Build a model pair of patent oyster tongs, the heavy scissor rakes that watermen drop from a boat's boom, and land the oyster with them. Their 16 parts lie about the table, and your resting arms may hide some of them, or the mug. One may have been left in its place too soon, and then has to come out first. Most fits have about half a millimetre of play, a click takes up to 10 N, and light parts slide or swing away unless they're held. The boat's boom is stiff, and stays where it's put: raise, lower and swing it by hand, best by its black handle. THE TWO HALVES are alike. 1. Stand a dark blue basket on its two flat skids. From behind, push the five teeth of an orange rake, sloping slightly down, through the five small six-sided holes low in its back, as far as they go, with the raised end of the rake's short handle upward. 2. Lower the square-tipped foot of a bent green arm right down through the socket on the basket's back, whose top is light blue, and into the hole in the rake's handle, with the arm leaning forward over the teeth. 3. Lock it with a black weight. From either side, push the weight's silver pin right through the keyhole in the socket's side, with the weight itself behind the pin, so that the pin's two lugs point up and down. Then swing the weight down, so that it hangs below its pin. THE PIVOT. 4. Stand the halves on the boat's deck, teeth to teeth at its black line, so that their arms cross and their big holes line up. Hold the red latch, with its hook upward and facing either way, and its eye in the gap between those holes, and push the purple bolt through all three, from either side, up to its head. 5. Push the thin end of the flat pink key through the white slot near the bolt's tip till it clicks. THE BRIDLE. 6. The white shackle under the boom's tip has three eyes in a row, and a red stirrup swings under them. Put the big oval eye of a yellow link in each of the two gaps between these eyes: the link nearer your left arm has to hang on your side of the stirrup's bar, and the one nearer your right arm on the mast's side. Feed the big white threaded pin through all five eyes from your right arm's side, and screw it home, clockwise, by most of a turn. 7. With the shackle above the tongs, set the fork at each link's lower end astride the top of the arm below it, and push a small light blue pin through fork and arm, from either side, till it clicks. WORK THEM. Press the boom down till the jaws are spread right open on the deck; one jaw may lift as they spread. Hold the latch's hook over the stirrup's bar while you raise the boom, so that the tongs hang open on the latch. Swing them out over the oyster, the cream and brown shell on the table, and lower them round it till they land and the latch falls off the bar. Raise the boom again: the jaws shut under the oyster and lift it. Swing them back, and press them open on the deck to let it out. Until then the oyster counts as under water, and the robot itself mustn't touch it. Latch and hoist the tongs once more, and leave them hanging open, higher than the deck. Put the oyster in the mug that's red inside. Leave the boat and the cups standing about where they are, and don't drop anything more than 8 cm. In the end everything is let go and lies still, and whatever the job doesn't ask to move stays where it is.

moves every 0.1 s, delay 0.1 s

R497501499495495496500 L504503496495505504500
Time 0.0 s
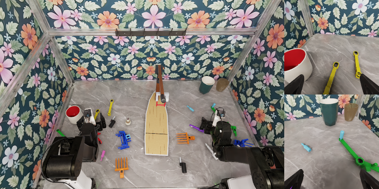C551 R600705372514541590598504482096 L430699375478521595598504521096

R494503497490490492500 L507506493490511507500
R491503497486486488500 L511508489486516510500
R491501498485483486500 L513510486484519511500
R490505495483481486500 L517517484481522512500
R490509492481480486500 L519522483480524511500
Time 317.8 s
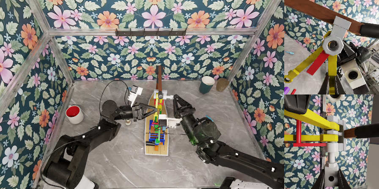C551 R535638361463478590498403476021 L517649351599488504494430429011

hold
R498500501493501501490
R496500502486501501490
R496500502481501502490
R498502503479501502490
R497502503485500502490
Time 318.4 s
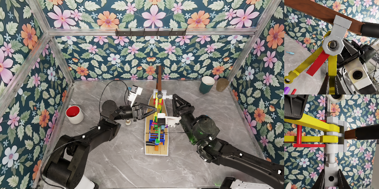C551 R534637361464489593497401487021 L517649351599488504494430429011

R497502503491500502490
R497501502501500501490
R497501502509500500490
R496500502514500500490
R496500502517499499490
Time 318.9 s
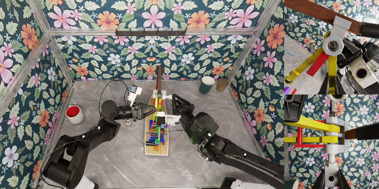C551 R533638361465493593498400492021 L516649351599488504495430429011

R497499502518500498490
R497499501519500498490
R497499500514499498490
R498499500509498498490
R499500500505498498490
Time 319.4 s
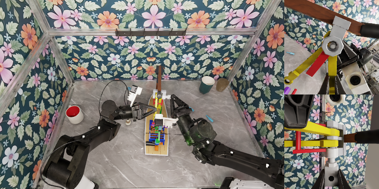C551 R532637361465476591497403474021 L516649351599488504495430429011

R499500500503498499490
R499500500503498499490
R499500500502498499490
hold
hold
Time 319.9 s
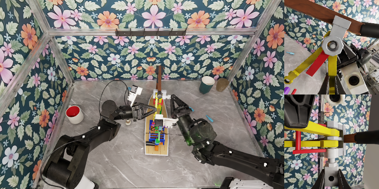C551 R532637361465475590497404472021 L516649351599488504494430429011

hold
hold
hold
R498501500492499500490
R498501500484499501490
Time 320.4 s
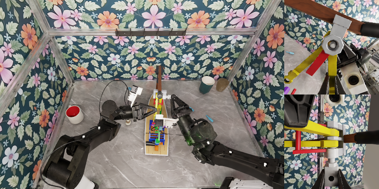C551 R532637361465474590497404471021 L517649351599488504494430429011

R498501501476499502490
R498503501471500503490
R499504501468501504490
R499505500467501504490
R500505500467502505490
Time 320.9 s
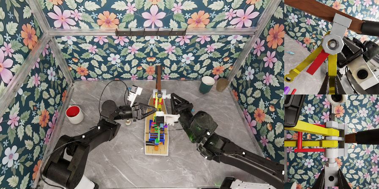C551 R532637361463495593497400493021 L516649351599488504494430429011

R500506499468502505490
R499506498469502505490
R499505497470501505490
R499505498478501504490
R499504498487501503490
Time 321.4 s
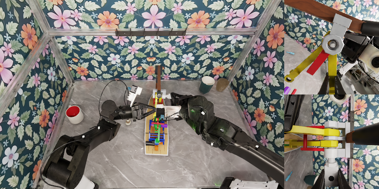C551 R532638361464532588500406535021 L516649351599488504494430429011

R499503498494501503490
R497502500
R496501500
R496501500
R496501500
R496501500
R496501500
R496501500
R497501501
R497500501
R497500501
R497501501
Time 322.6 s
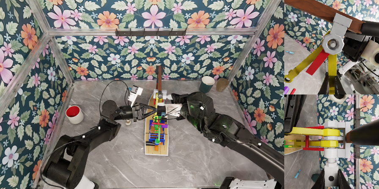C551 R533638361464538585503409542021 L517649350599489503494430429011

R497500501
R497500501
R497500500500500500526
R498500501500500500526
R499499501501501500518
